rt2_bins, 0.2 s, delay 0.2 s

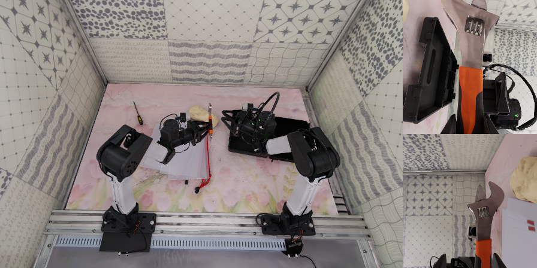R 408 -64 157, 53 85 -6, -4 -4 -100, 42. L 364 5 137, 49 -87 -9, 10 -5 99, 27. Camera -154 46 889, 54 -1 -84, 1 -100 2

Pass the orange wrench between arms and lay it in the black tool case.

0 128 128 128 128 129 127 141 128 128 128 128 128 128 255
